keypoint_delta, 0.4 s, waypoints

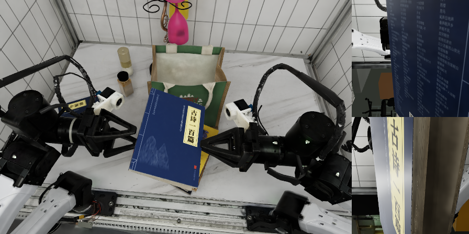R 64 410 200, -100 1 9, 1 100 -1, 5. L -88 411 219, 100 0 -10, 0 -100 1, 50. Camera 742, 0 84 55, 100 -1 0

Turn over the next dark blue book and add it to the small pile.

R500500500500506500500495501 L524498503499500517502491520
